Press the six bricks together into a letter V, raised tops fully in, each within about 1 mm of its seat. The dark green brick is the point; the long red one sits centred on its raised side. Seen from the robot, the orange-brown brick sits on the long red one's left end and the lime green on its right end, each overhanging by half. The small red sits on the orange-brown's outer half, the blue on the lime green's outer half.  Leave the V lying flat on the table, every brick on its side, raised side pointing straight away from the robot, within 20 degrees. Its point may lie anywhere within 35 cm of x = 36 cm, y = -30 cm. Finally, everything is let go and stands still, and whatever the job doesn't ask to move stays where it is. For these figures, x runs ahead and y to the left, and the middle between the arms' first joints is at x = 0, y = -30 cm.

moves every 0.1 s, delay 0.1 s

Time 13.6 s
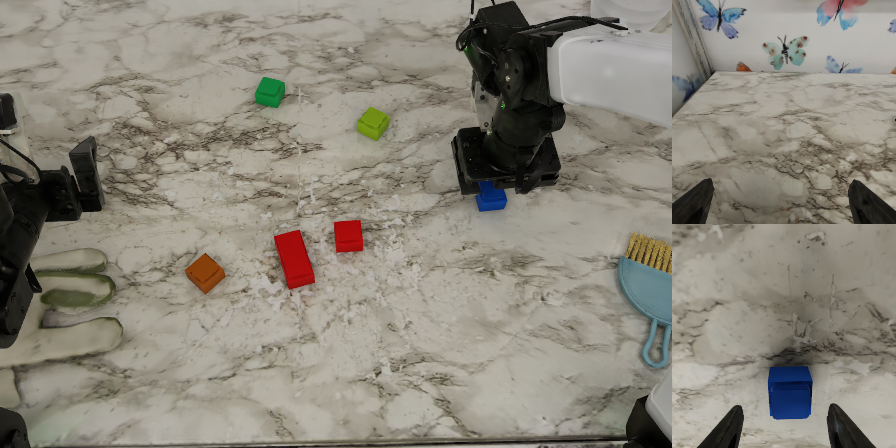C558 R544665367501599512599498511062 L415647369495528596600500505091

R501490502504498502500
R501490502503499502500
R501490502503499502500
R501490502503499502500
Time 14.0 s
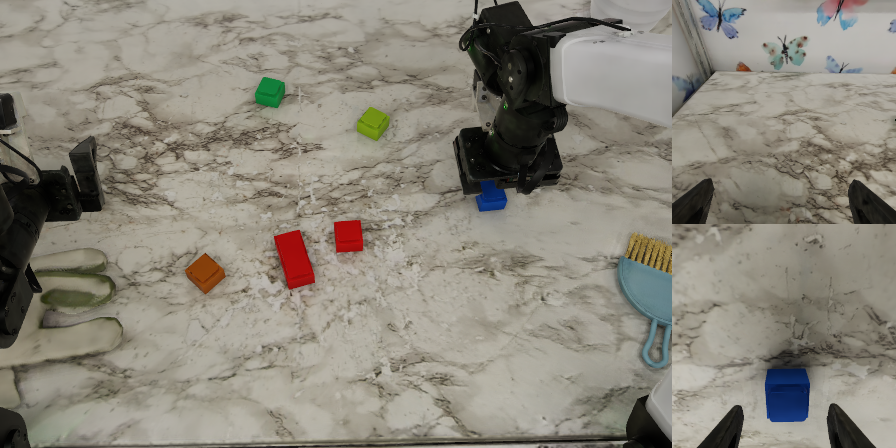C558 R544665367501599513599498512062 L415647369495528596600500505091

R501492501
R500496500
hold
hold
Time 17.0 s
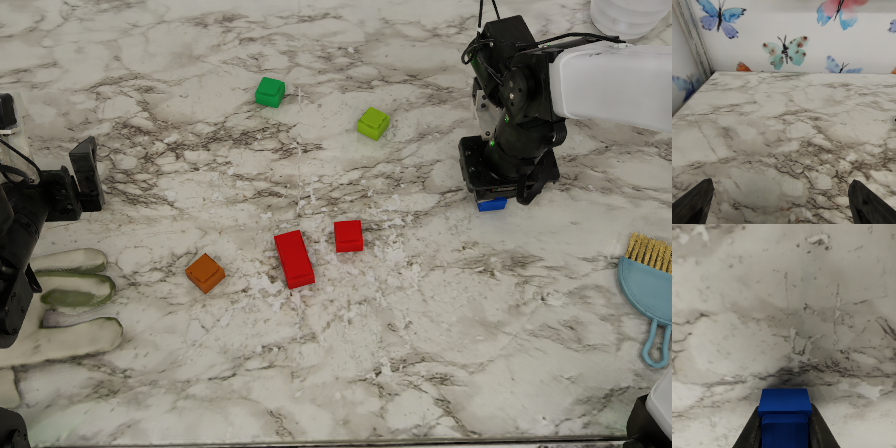C558 R545670368499599516599499512031 L415647369495528596600500505091

R500500500500500500491
R499490500500498500490
R499480501500496500490
R492473508500488500490
R483467517501482501490
R475471525502477501490
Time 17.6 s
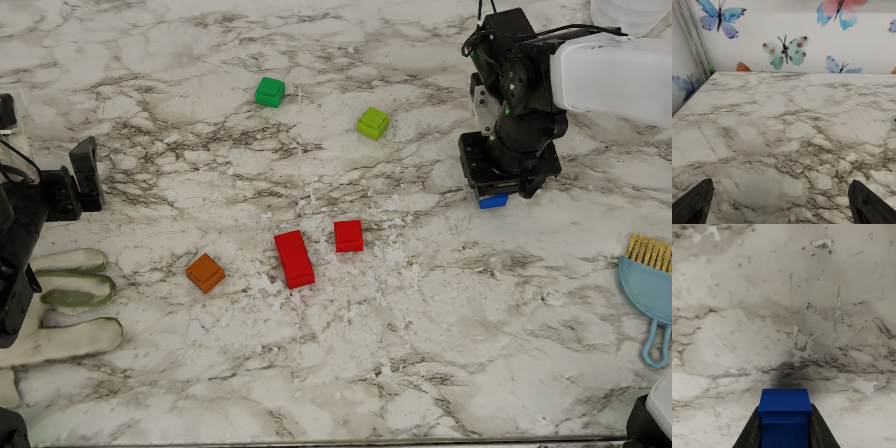C558 R544667369498599515599499517031 L415647369495528596600500505091

R472482524499474500490
R469493520497472499490
R468496519497472499490
R468495520498472499490
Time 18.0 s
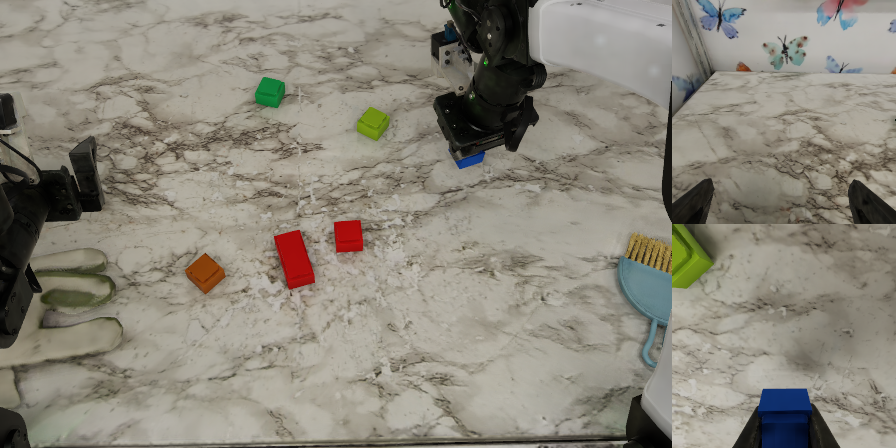C558 R537661379494598516593499536031 L415647369495528596600500505091

R468494521499472500490
R468494522499471500490
R470496519498473500490
R478496511498479500490
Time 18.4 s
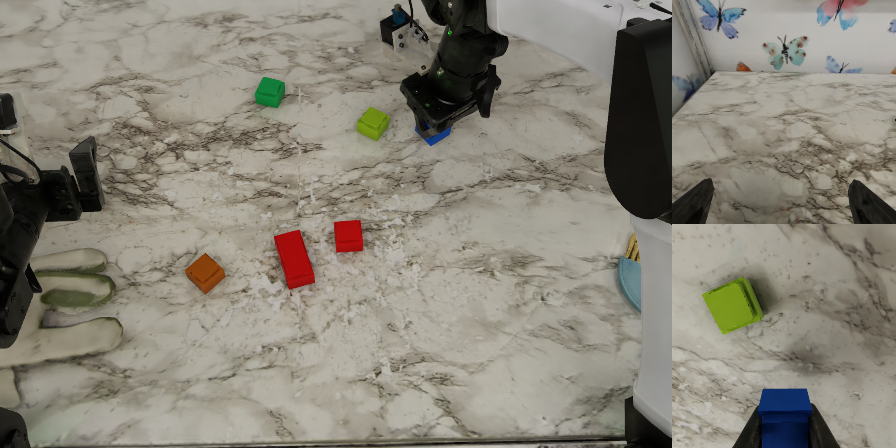C558 R527661388491599514581499559031 L415647369495528596600500505091

R481497506497481500490
R483496504497483499490
R482496507498485500490
R483497504498486500490
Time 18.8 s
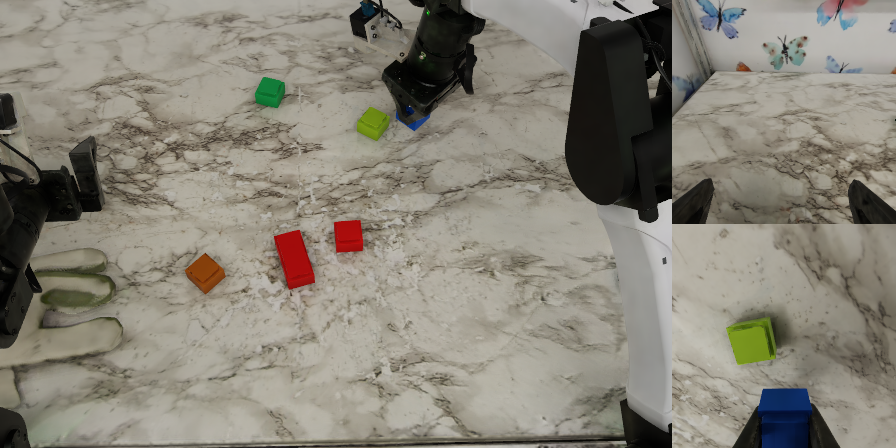C558 R521661394489599512569499573031 L415647369495528596600500505091

R487498499497489500490
R489499497497491500490
R489500496498493500490
R488501495498494501490
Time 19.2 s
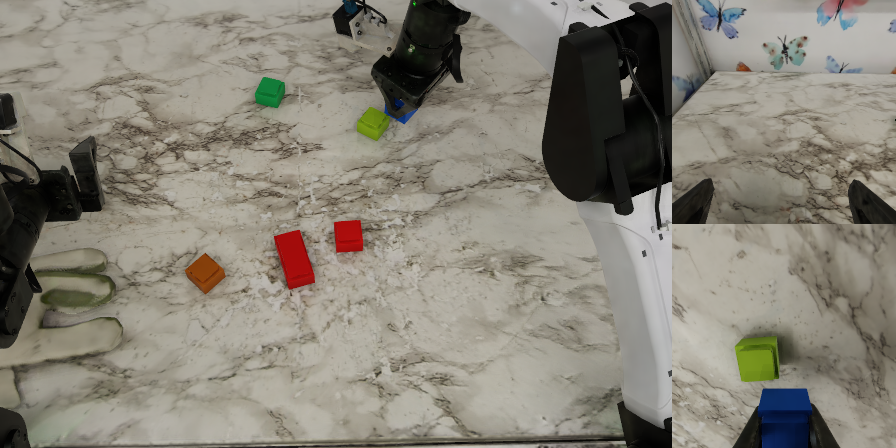C558 R517662396488599510560499580030 L415647369495528596600500505091

R486501495498495501490
R486501497499495501490
R489500497499496501490
R492498497
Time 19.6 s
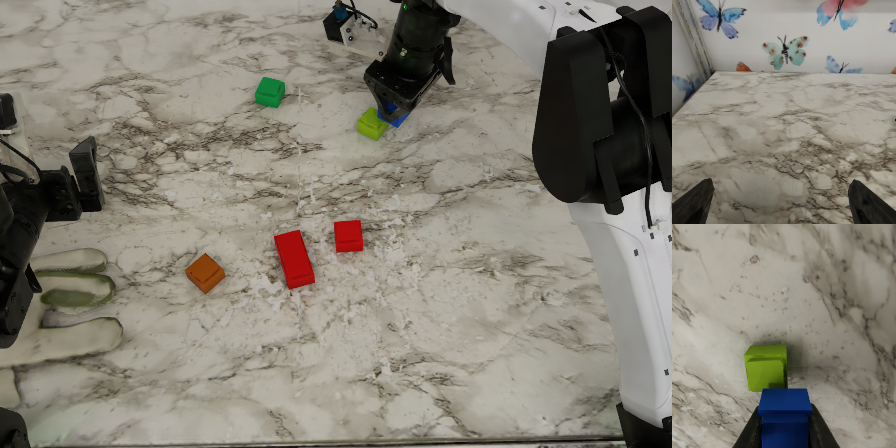C558 R515663396488599509557500582030 L415647369495528596600500505091

R494497497
R494496498
R494497498
R494497498
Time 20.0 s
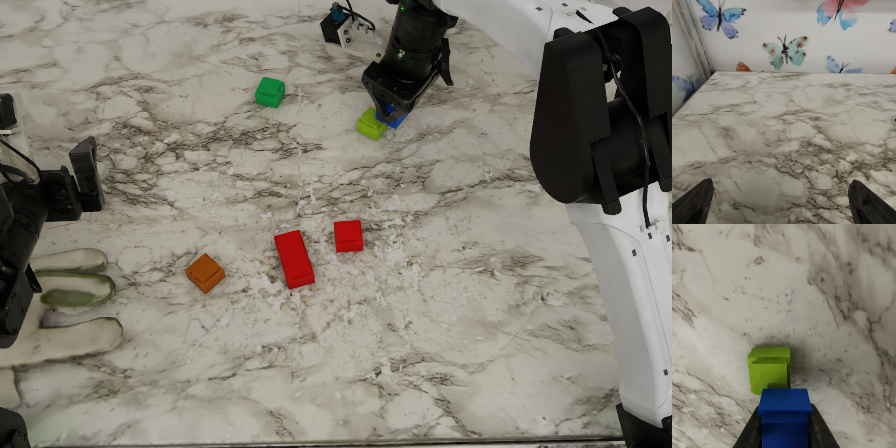C558 R515663396488599509557500582030 L415647369495528596600500505091

R495498497
R497499497
R499499498
hold
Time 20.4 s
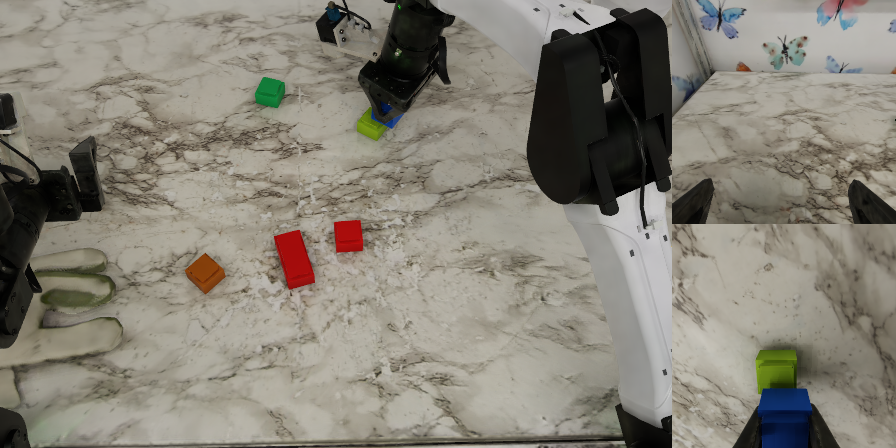C558 R513663395487599508555501583030 L415647369495528596600500505091

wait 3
R498500499
R496501497
R496501497
R497503497
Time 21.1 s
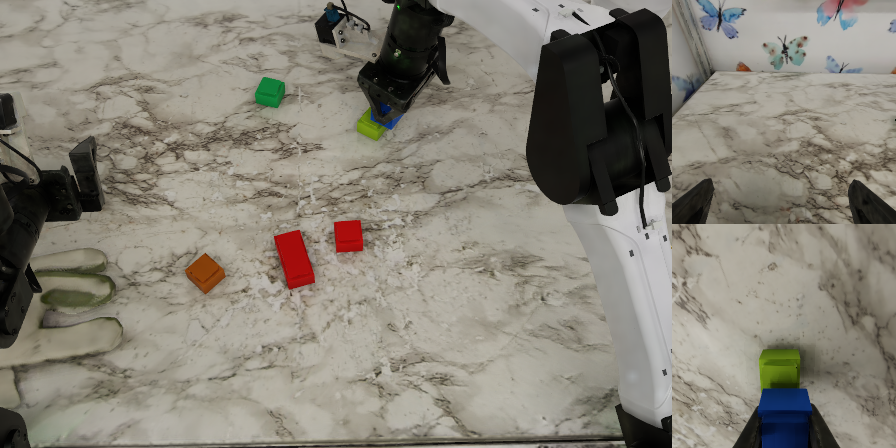C558 R513662395487599507555501584030 L415647369495528596600500505091

R499504498
R501504499
R501503499
R501503499
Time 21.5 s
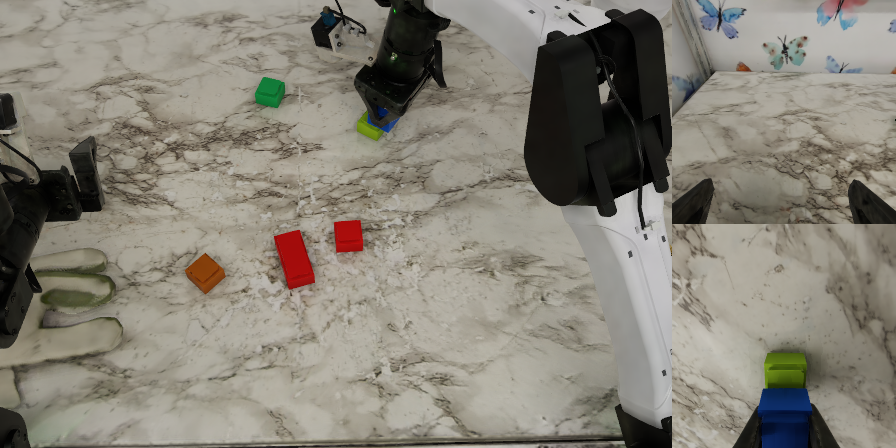C558 R512663394487599507554501584030 L415647369495528596600500505091

R501505499
R501503499
hold
hold
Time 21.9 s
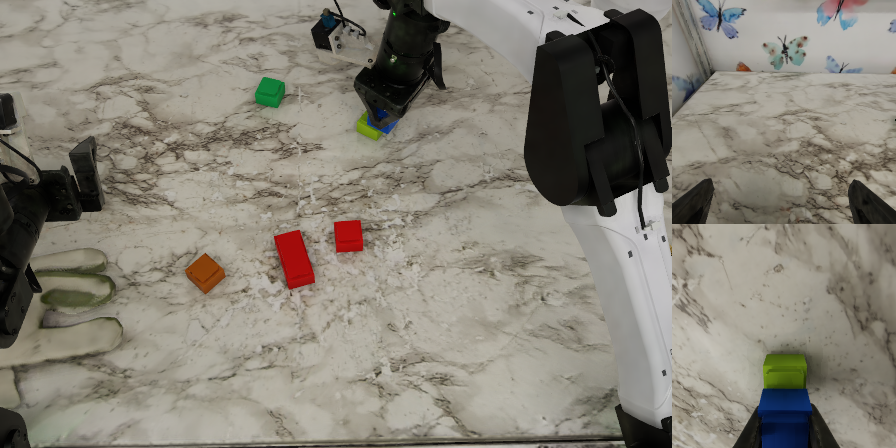C558 R512664394487599507554501584030 L415647369495528596600500505091

R501501499
hold
hold
hold
hold
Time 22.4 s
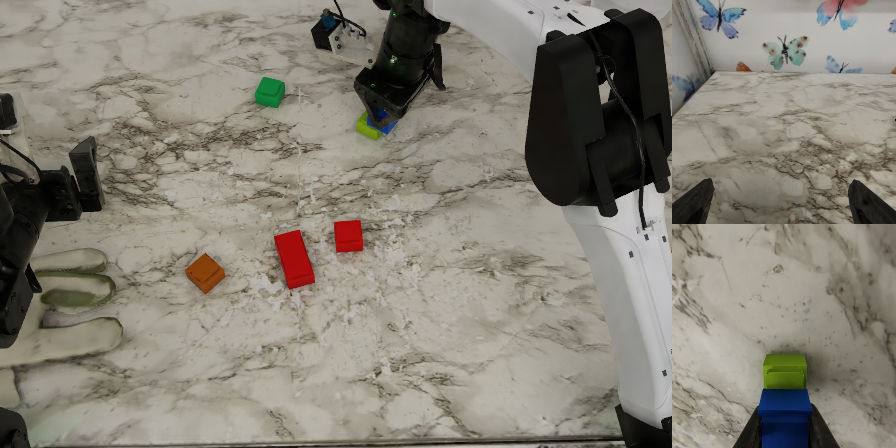C558 R512664394487599508554501584030 L415647369495528596600500505091

hold
hold
R500504499
R500507500500499500490
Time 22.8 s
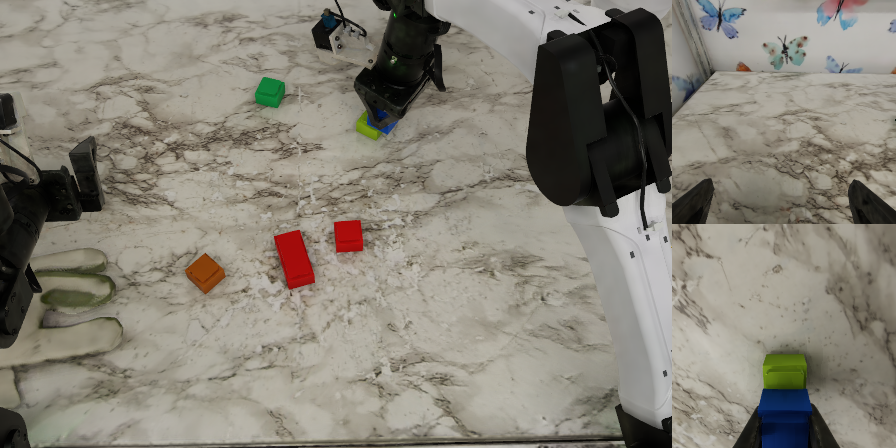C558 R512664394486599508555501583030 L415647369495528596600500505091

R501511499499499499490
R502512497498499498490
R502511497497499498490
R503512497497499498490
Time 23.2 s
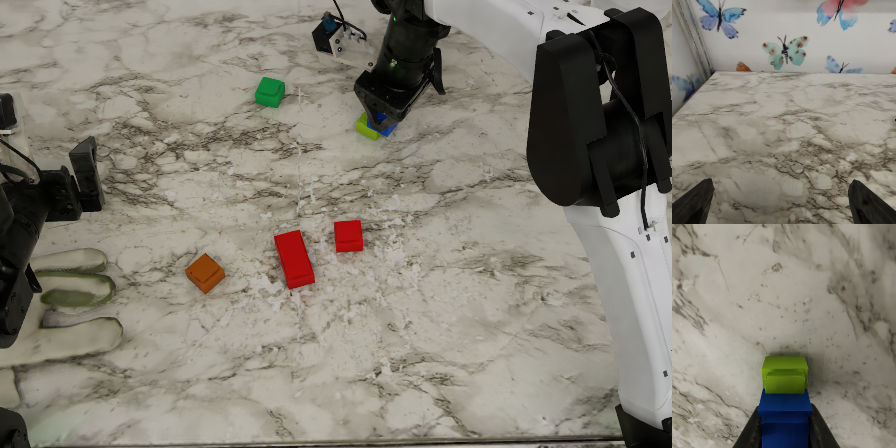C558 R512665394486599508555501583030 L415647369495528596600500505091

R503513496497499497490
R502507498498499498490
R500501501500499500490
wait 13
R500501500500500500519
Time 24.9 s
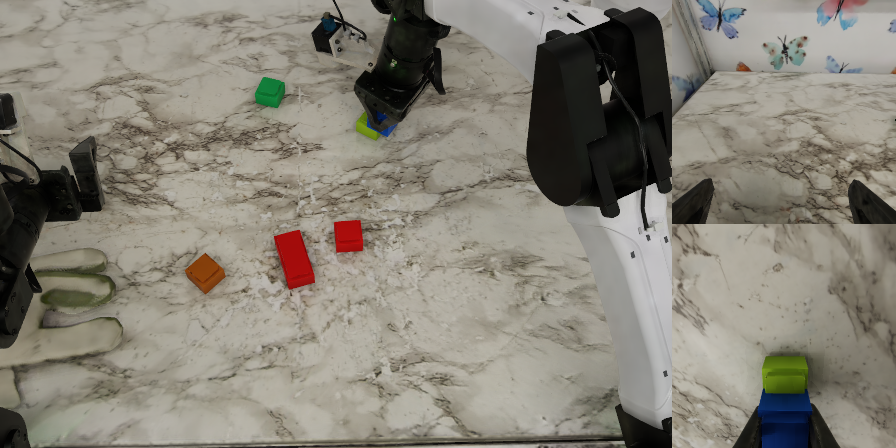C558 R512665394486599508555501584030 L415647369495528596600500505091

R500501500500500500519
R500501500500500500514
hold
R497500502
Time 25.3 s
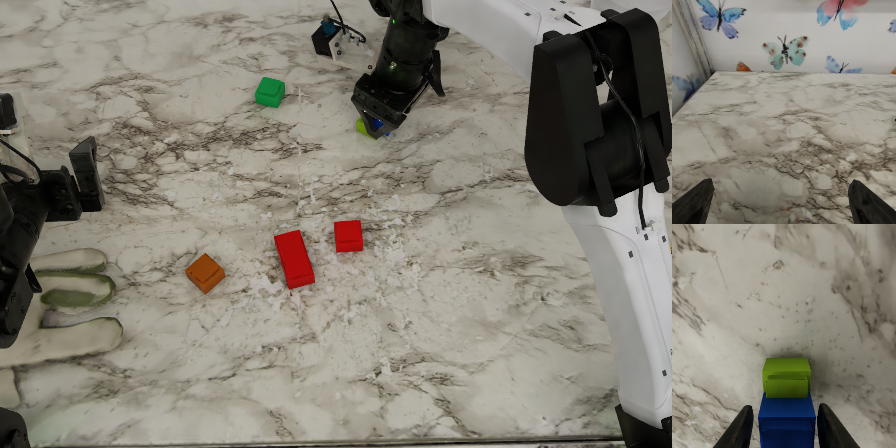C558 R512667394487599507554501584048 L415647369495528596600500505091

R495502504
R493503505
R492504506
R491503505
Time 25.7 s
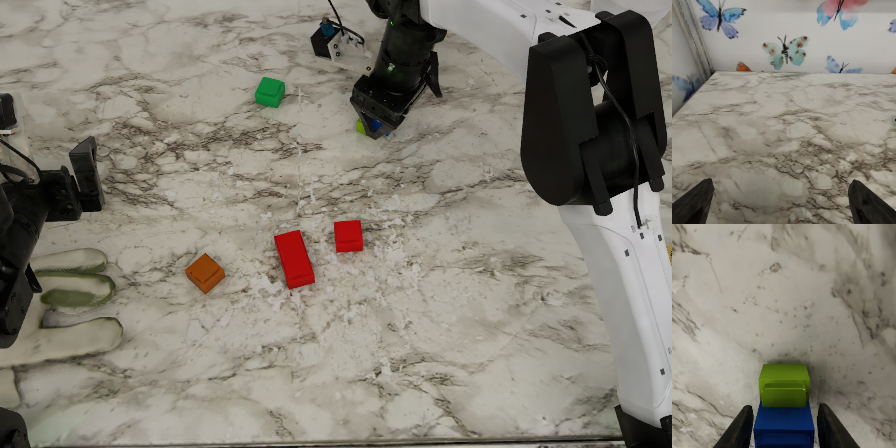C558 R512668395487599507554501584048 L415647369495528596600500505091

R490502504
R490502503501501500500
R492501502
R495499500
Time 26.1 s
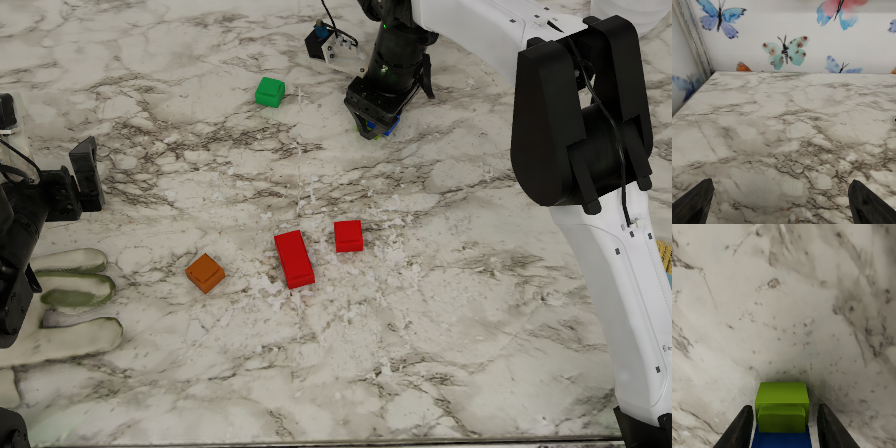C558 R510670396486599508554501584048 L415647369495528596600500505091

R497497500
R498496500
R498496500
R498496500
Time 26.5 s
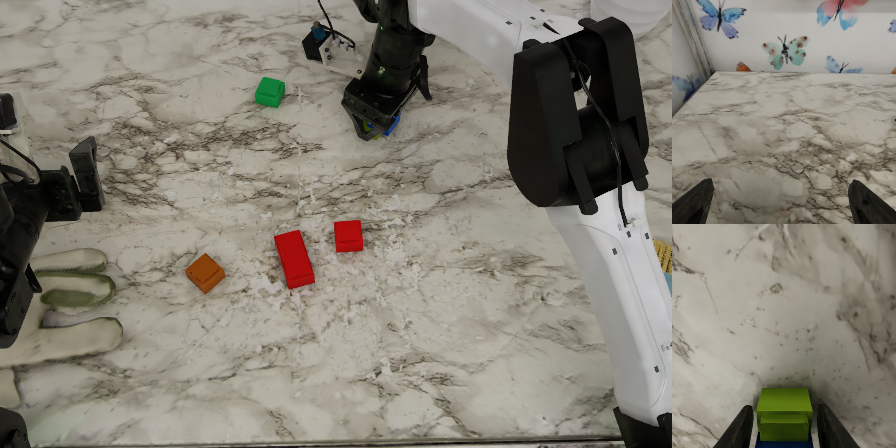C558 R509671396486599507554501584048 L415647369495528596600500505091

R498497500
R499498500
hold
hold
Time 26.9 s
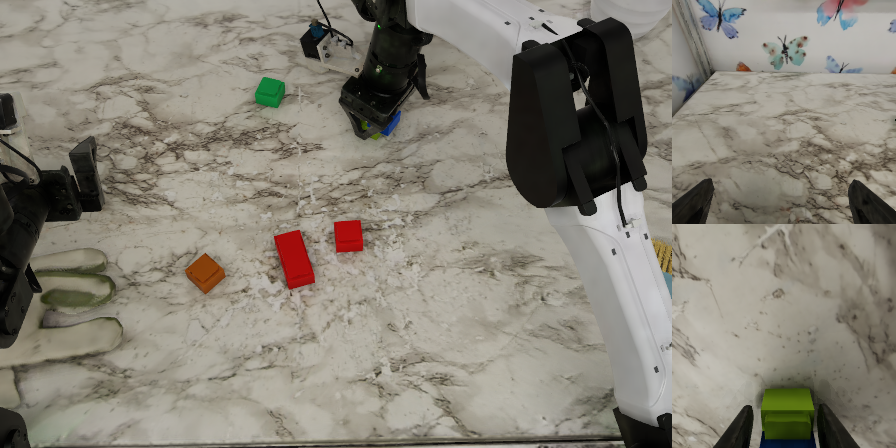C558 R508670396486599508555501584048 L415647369495528596600500505091

hold
hold
hold
hold
R500499500500500500472
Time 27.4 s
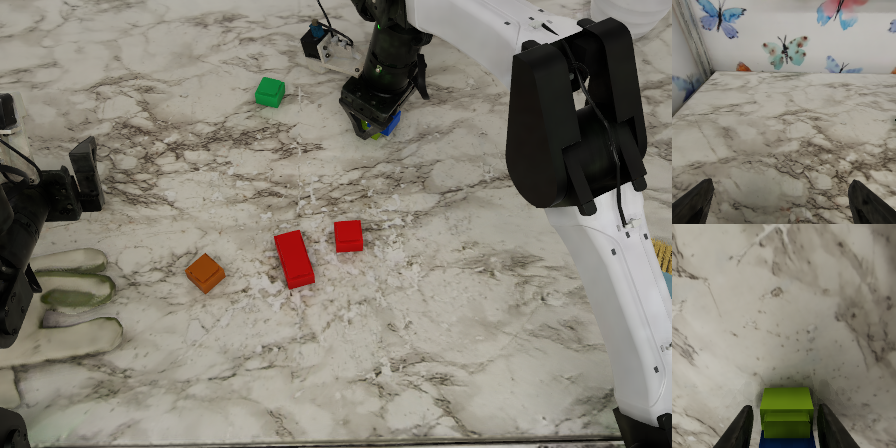C558 R508670396487599508555501584048 L415647369495528596600500505091

R500499500500500500472
R500499500500500500485
R500500500500500500490
R500500500500500500490
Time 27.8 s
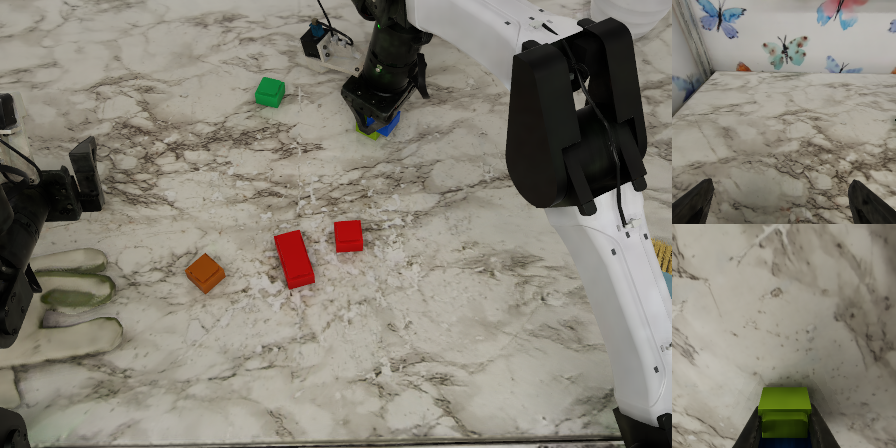C558 R508670396487599508555500584031 L415647369495528596600500505091

R500500500500500500490
R500491500500501500490
R500481500500502500490
R495473486500508500490
R490470470499513500490
R487476455498516500490
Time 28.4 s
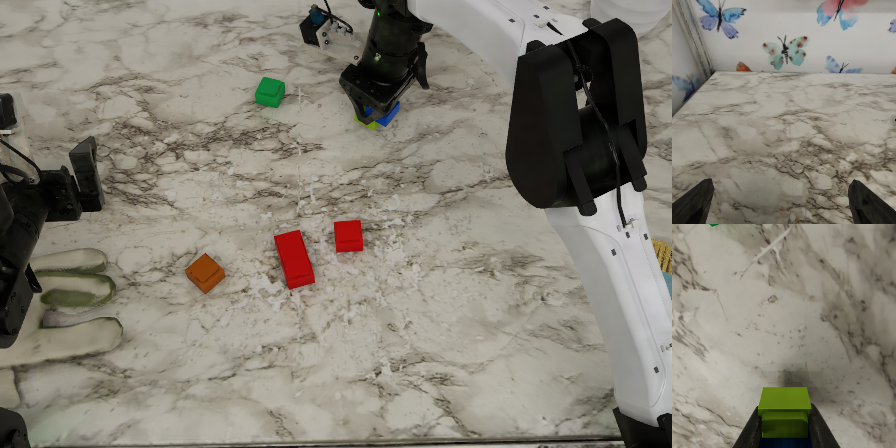C558 R508666397486599510557500582031 L415647369495528596600500505091

R483473455501517501490
R484474464504517502490
R485480469505518503490
R486486468505519503490
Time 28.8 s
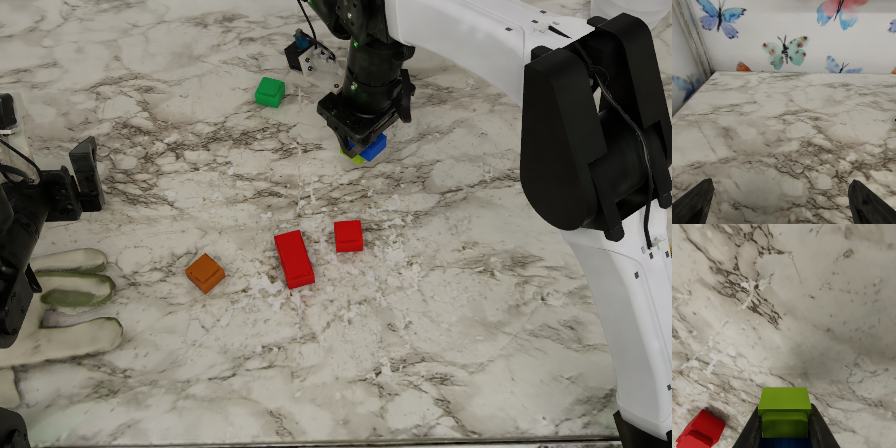C558 R503662379491599506568502573031 L415647369495528596600500505091

R487489468505518502490
R485488467505518503490
R484487467506519503490
R487488468505519503490
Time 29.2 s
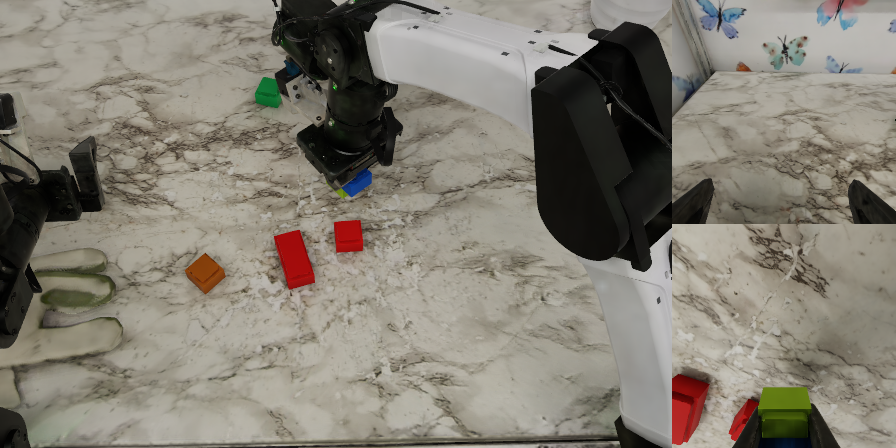C558 R498661367493599508578500563031 L415647369495528596600500505091

R486488467505519503490
R487489467505519503490
R488490467504519503490
R489491470504518503490
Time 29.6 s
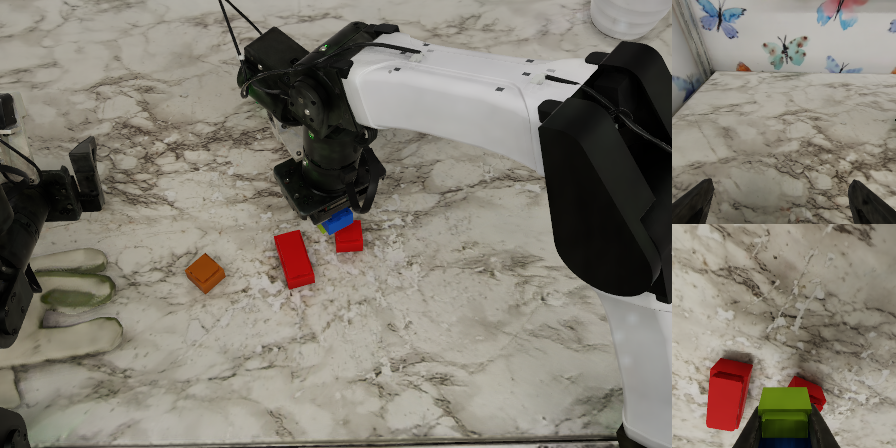C558 R494661354495599510586499550031 L415647369495528596600500505091

R491492475504516503490
R494493480504515502490
R496494484504513502490
R498493488504511502490
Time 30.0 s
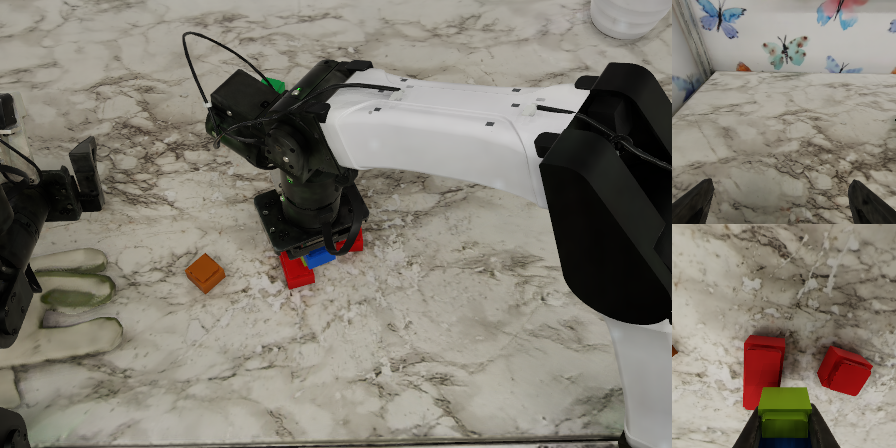C558 R490661344497599511592499539031 L415647369495528596600500505091

R501492493504508502490
R500493496504505502490
R500494497504504502490
R499496496504503502490
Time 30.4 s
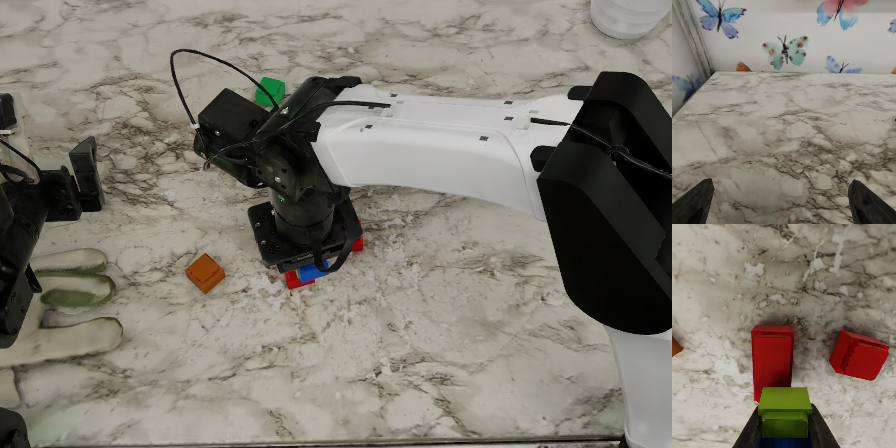C558 R489662341497599512594498533031 L415647369495528596600500505091

R499497495503502502490
R499498495503502502490
R500498496503502502490
R501496497503502502490
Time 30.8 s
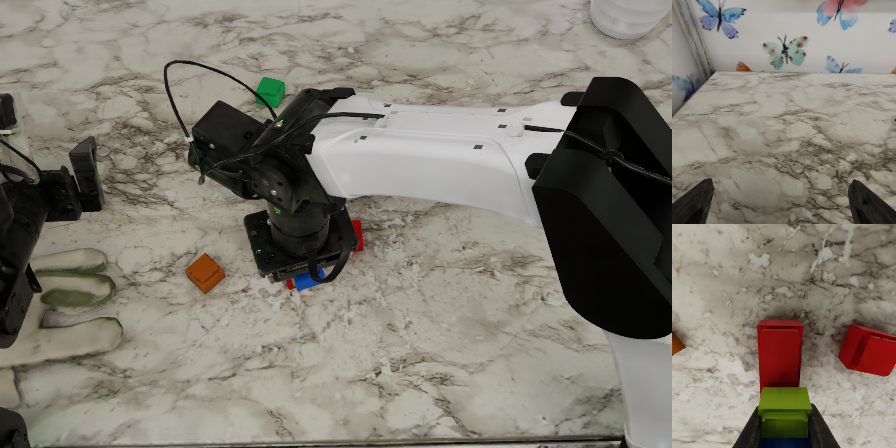C558 R488663339497599513595499531031 L415647369495528596600500505091

R501495499503501501490
R502493501503501501490
R502493502503501502490
R502493502503501502490
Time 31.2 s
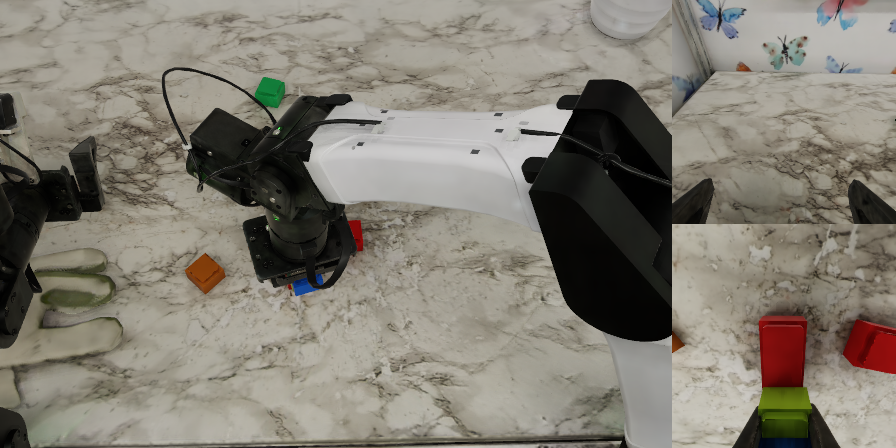C558 R487664338497599513595499530031 L415647369495528596600500505091

R502493502503501501490
R502493502503500501490
R501494501
R501497500
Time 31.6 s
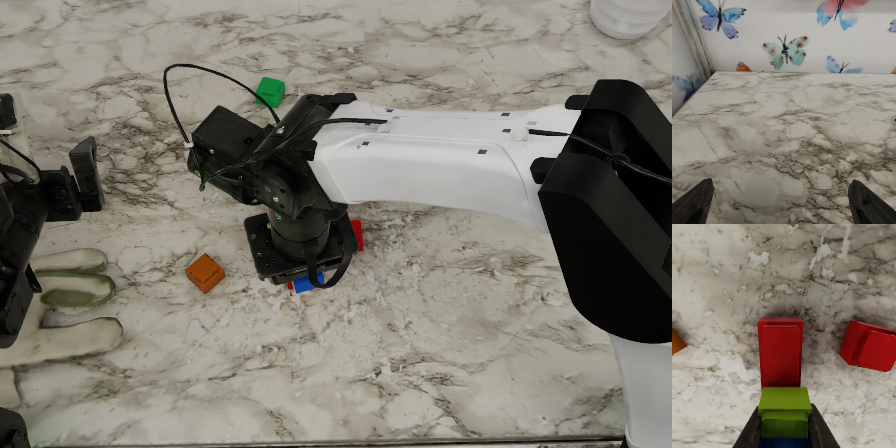C558 R488662339497599515595499530031 L415647369495528596600500505091

hold
hold
hold
hold
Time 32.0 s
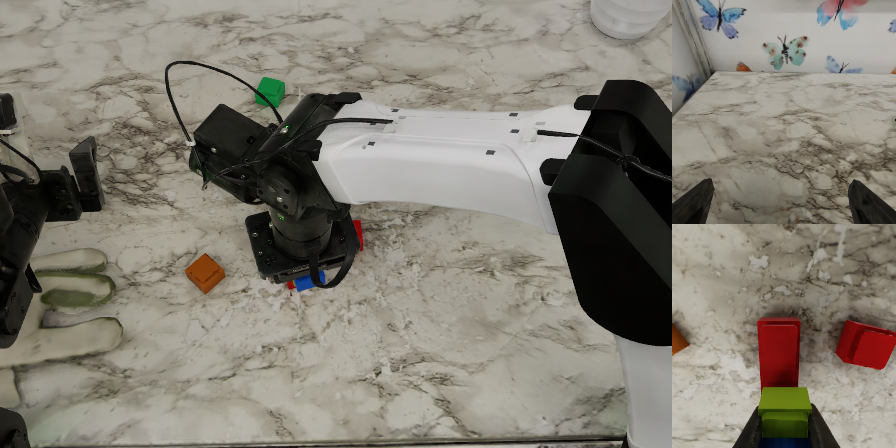C558 R488661339496599516595499530031 L415647369495528596600500505091

R499502497
R498503494
R498503493
R499503496
R500503499
R500503501
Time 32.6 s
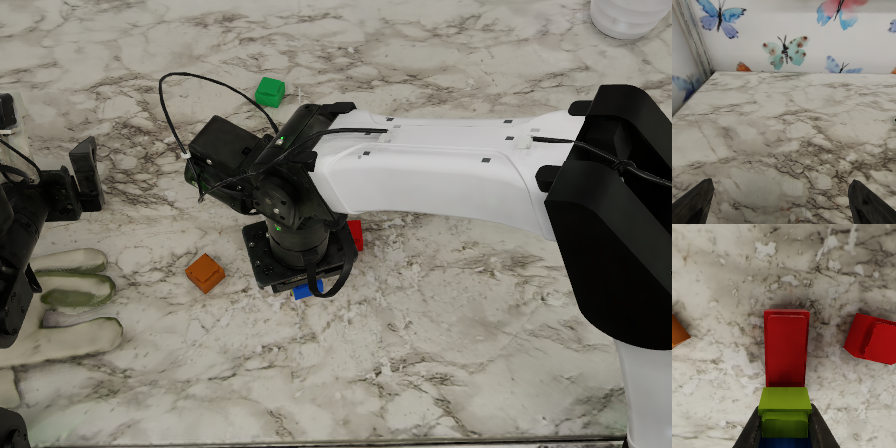C558 R487662337496599515595499531031 L415647369495528596600500505091

R500503501
R500503501
R500504501
R500503501
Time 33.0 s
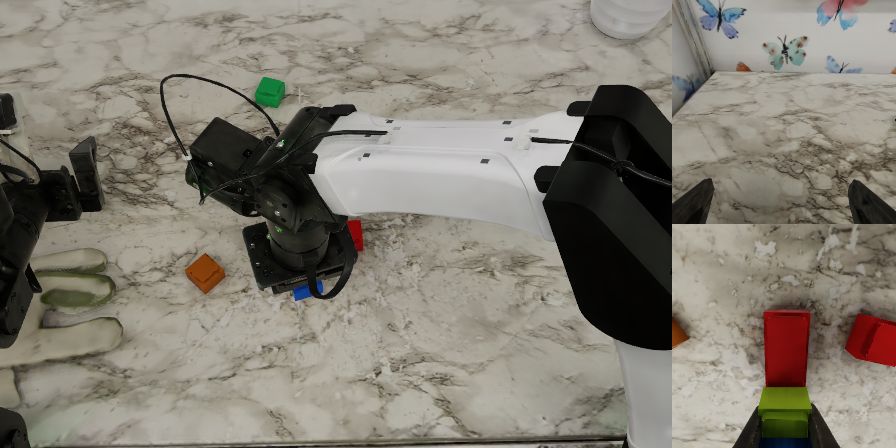C558 R487663337496599516595499531031 L415647369495528596600500505091

R500503501
R501503501
R501503501
R501503501
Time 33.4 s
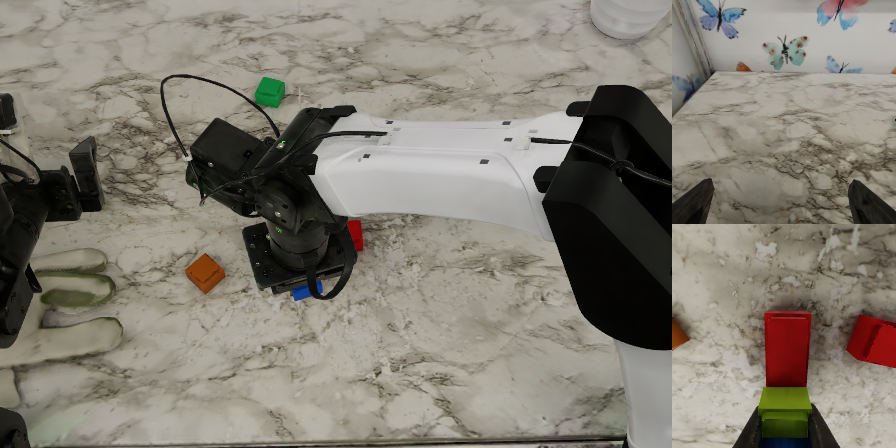C558 R487663337496599516595499531031 L415647369495528596600500505091

R501502501
R501502501
R501502500
R501502500
R501502500
R501502500
R501502500
R500502500
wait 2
R502502503501497499490
R504503506502494498490
R504503506502490498490
R503502506502487498490
R503502505502498499490
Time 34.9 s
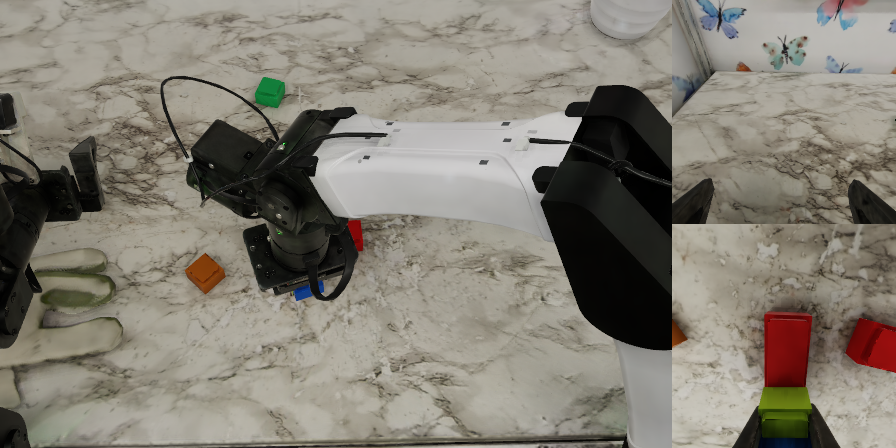C558 R487664337496599517594498535031 L415647369495528596600500505091

R504502504501509499490
R505502503501518499490
R504502502500524499490
R503504500500511499490
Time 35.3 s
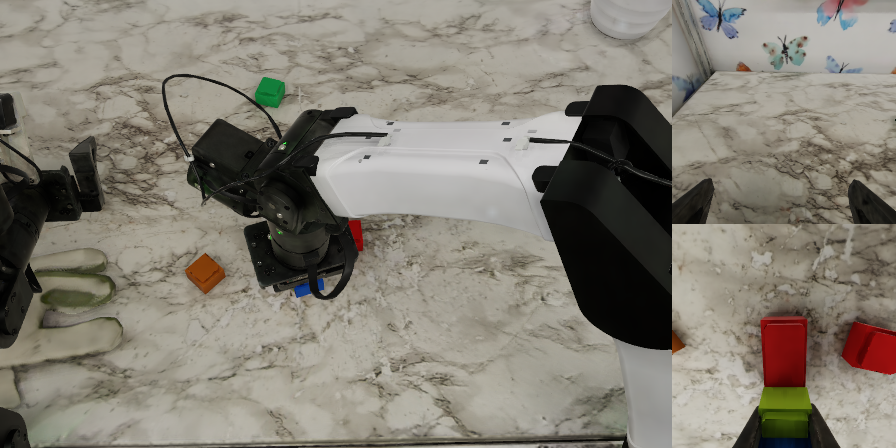C558 R488664338497598519596498528031 L415647369495528596600500505091

R501506500500496499490
R502509496498491498490
R503511493496492497490
R503513490495494497490
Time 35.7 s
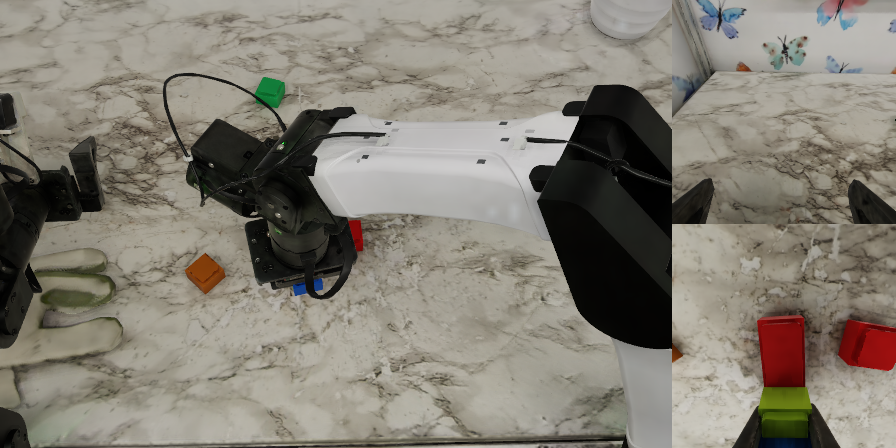C558 R488664339497598519597498525031 L415647369495528596600500505091

R504513490495495497490
R501509492496496499490
R499505494496497500490
R499504494496497500490
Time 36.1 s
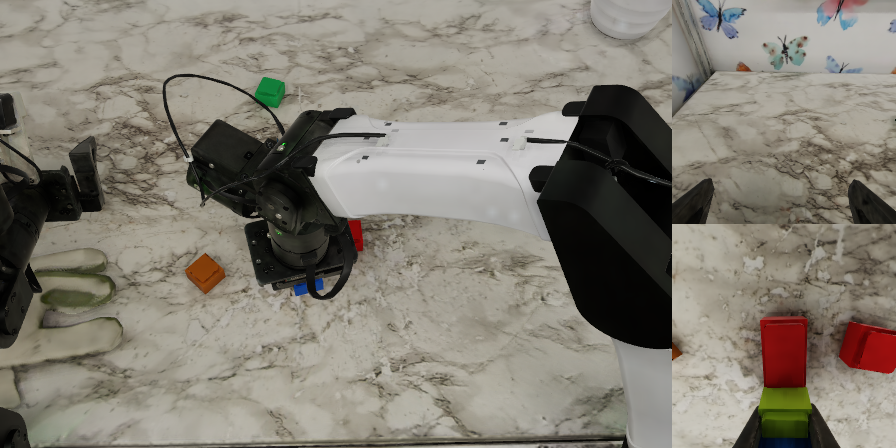C558 R488664339497598519596498527031 L415647369495528596600500505091

R499504493496497500490
R499504493496497500490
R499504494497497500490
R500504494497497500490
R500504494497497500490
R500504495497498500490
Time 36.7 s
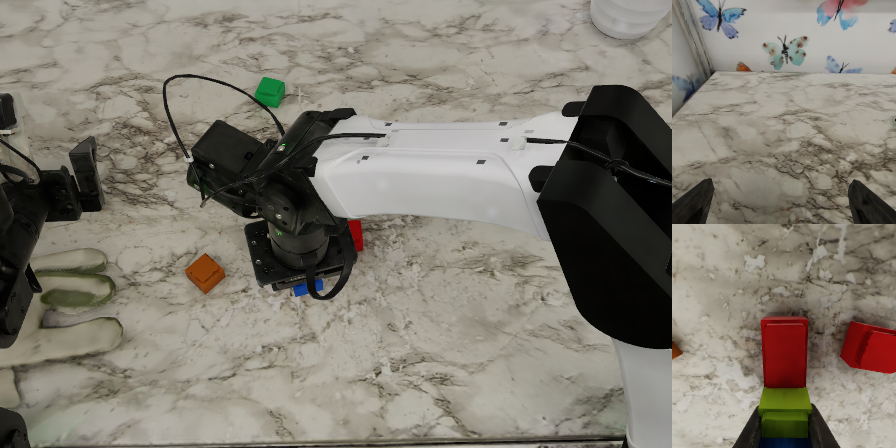C558 R488664339497598519596498527031 L415647369495528596600500505091

R500503495497498500490
R500502497
R501502498
R501502499
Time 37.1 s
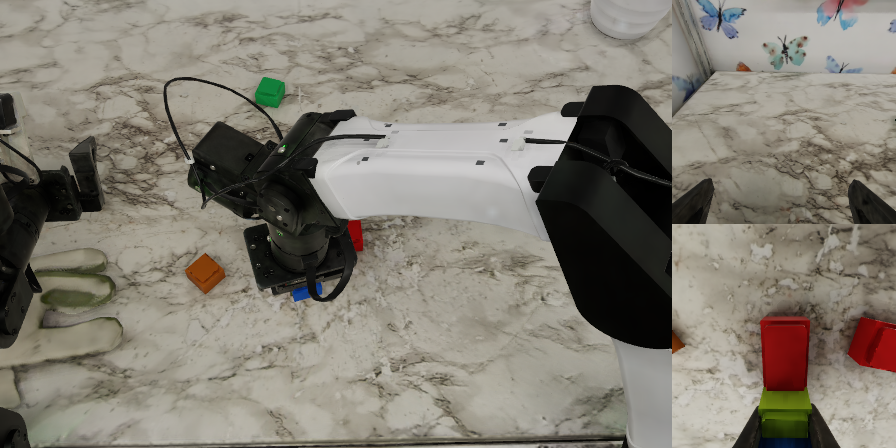C558 R487665337495599516596500529031 L415647369495528596600500505091

R502501500
R502501500
R502501501
R501501501
R501501500500500499518 L511501498495500500471
R500501500500500499518 L522503496490500500470
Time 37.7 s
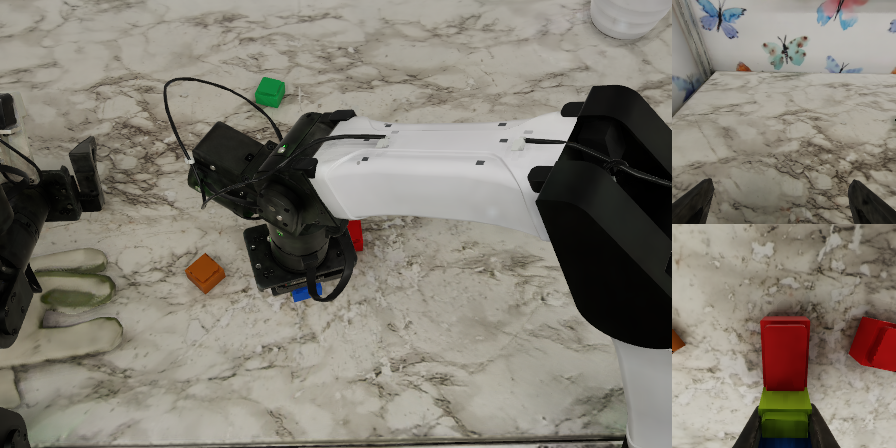C558 R487665337495599516596500529032 L415648369495529596600500505084

R500501501501500499514 L535504494485500499484
R499498502 L537507492481497499500
R499496502 L529514490479495500500
R499487502 L526520486476493501500
